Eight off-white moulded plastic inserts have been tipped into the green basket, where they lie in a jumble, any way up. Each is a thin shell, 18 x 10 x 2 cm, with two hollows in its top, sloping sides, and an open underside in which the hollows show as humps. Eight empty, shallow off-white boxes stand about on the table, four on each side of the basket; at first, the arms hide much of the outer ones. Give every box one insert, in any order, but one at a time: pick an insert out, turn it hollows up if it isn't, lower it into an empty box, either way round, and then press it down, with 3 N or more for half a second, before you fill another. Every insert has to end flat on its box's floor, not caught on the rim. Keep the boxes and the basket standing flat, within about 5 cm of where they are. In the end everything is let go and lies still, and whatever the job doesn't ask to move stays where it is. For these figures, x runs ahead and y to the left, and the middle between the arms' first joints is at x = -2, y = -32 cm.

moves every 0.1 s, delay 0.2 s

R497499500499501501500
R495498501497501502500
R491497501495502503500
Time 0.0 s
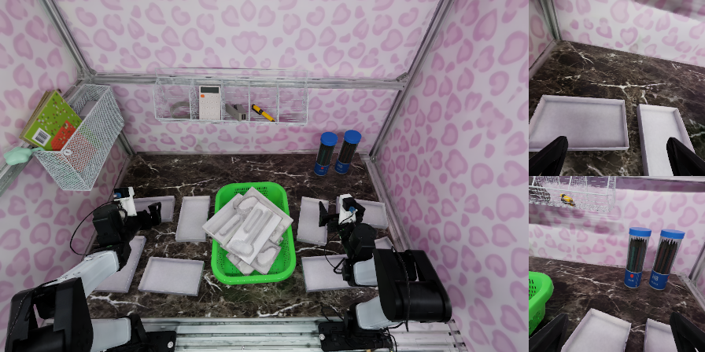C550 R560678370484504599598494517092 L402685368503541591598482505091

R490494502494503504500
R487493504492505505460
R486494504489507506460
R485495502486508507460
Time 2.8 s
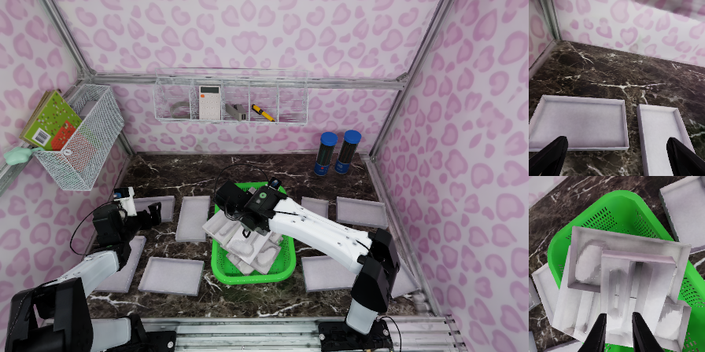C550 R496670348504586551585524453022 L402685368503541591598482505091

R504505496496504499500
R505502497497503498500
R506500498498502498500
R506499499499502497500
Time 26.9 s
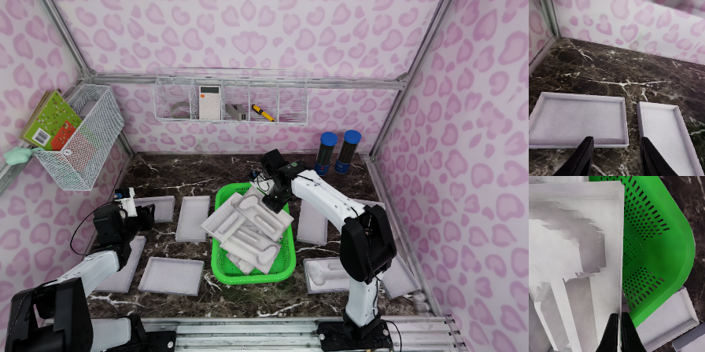C550 R510683370485595528561486578002 L403686368504544589598481505028

R492423489520482506499 L527482499495511495500
R492417487523479506499 L532483497493512493500
R492426487526477505499 L538482495491514492500
R490435489527476504499 L542483492489516491500
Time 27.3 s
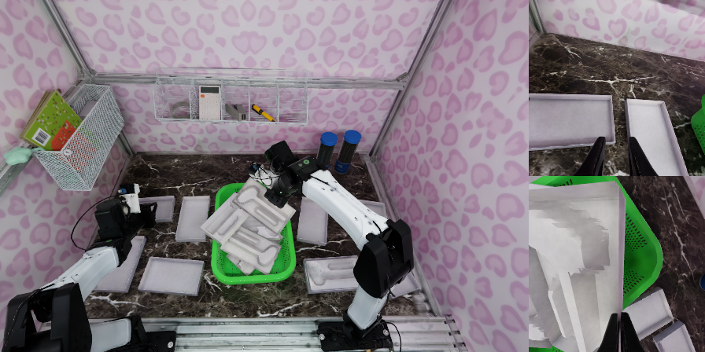C550 R509666368477589540554477581001 L408682368512547588598479498022

R488450491529475503499 L546482490487517490500
R487461492529475501499 L548481489485518489500
R485469493530474501500 L551481487484519489500
R484469494532474503500 L552483485482519488500
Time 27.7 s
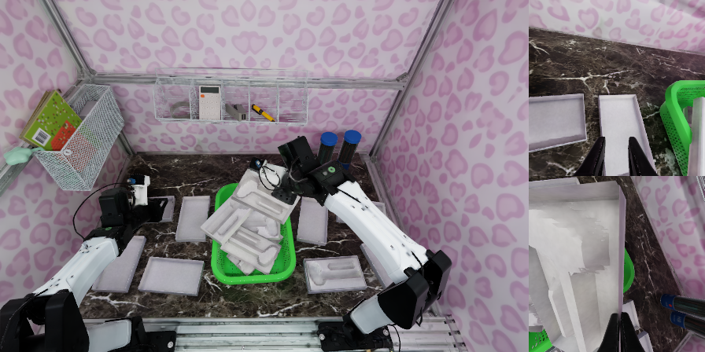C550 R510647363464574557536455582001 L422675368530553579594470484022

R483471494534474504499 L552488483480520488500
R482471494535474505499 L551490481479520488500
R481471495536474505499 L551488480479520488500
R481472495537474505499 L551485480480519488500
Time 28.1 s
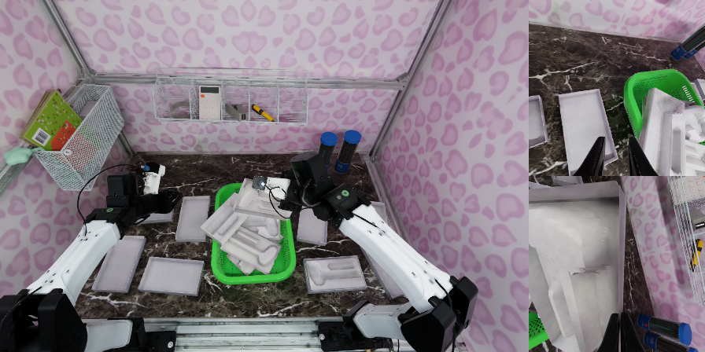C550 R509646358450558564518435574001 L437667367549559564587459471022

R483473494538475505499 L552483479480520488500
R484472492539475506499 L551483479480520488500
R485470489540475506499 L550482478479520489500
R485469487540475506499 L550482477479519489500
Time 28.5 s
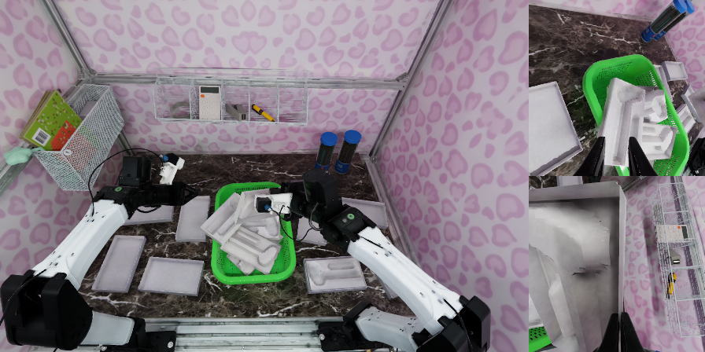C550 R506647355435539565506417556001 L452660365566561544576447462022

R486469484541475506499 L549481475479519489500
R487470482541475505499 L548481474479519489500
R488473479542475505499 L544482476480518489500
R489473477542475505499 L541483477481517490500
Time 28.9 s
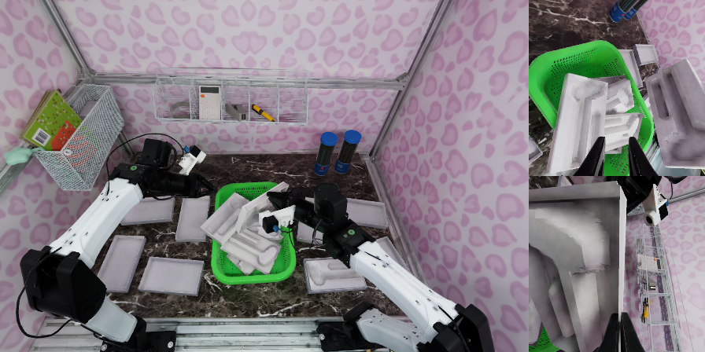C550 R504647352421518558500405530001 L468653362577560522563435457022

R489475477540477505499 L535486478482515491500
R490478478538478504499 L531486479484513491500
R492480479534481503499 L525489480486511492500
R495482480530484502499 L521490482487510493500
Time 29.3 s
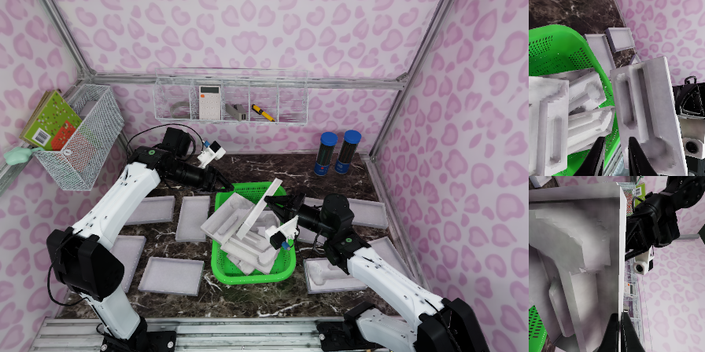C550 R501645347410499544501400499001 L480649359583555503551425458022

R496484482525487502499 L517491485489508495500
R497488485520490501499 L514493487490507495500
R498492491514493501499 L509496488492505496500
R499494495510495500499 L505497490493504497500
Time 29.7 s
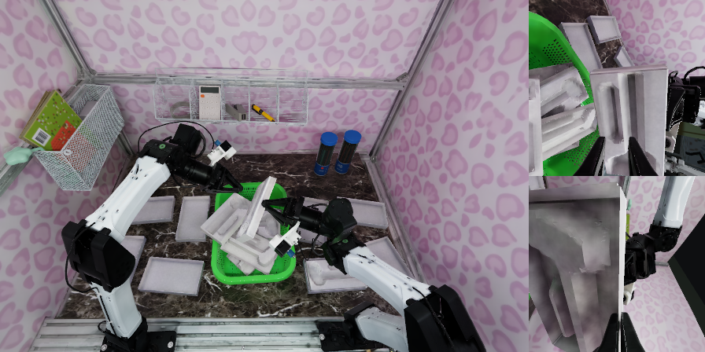C550 R500642342405489530505403478001 L485646357585552493545420460022

R500496498507497500499 L503498492495503498500
R500497500505498500499 L503498494496503498500
R500498500504499500499 L503499494496503498500
R500500501503499499499 L503499494496503498500
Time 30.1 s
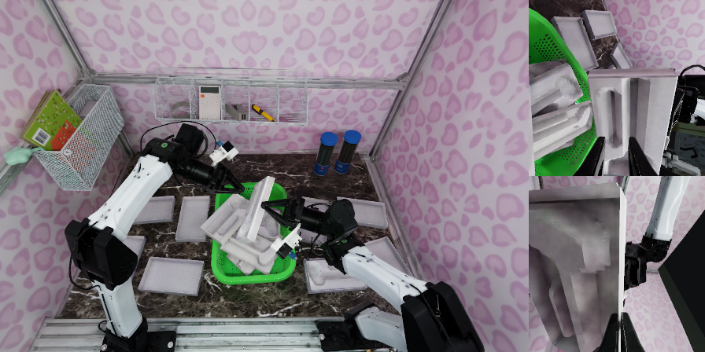C550 R500641341405486527506404472001 L485646356586551491544419461022

L503499495497502498500
L502499496498501498500
L501499498
R500497501
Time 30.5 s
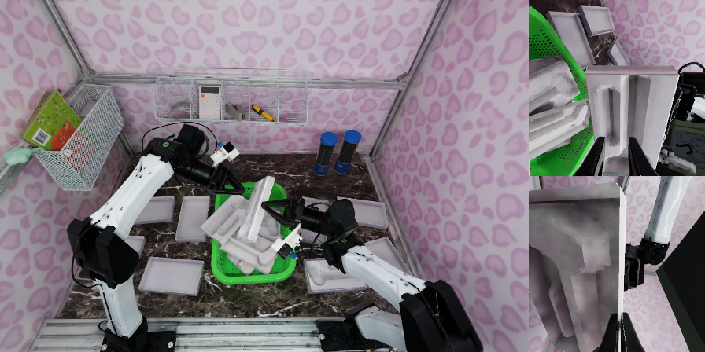C550 R500641341404486525506405471001 L486645354586549488542417463022

R500497501
R500497501
R500497501
R500497501
